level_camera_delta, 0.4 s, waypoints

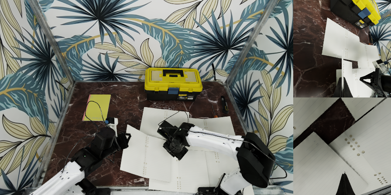R 140 831 299, -4 100 3, 72 5 -70, 0. L -76 728 345, 54 54 65, 74 -67 -7, 2. Camera 897, 1 78 62, 100 -1 0

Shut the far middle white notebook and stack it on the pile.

R510505603523485471500 L456397527497501536498
